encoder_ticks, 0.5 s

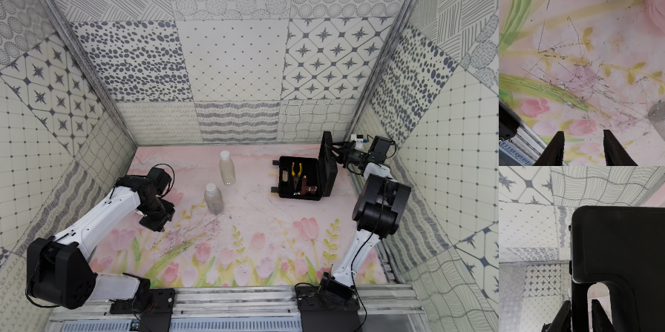R joints -28 116 83 2 -71 56, 506 -386 217, 68 71 -17, -6 -18 -98, 18. L joints -16 78 61 -71 -1 -79, 220 249 132, 1 -1 -100, 90 -43 1, 36. Camera -129 -58 879, 63 0 -77, -1 -100 -1
1731,3363,2995,2072,1238,2689,18,1870,2941,2744,1242,2039,1144,36

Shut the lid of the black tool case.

1757,3350,2970,2100,1269,2680,4,1870,2941,2744,1242,2039,1144,37
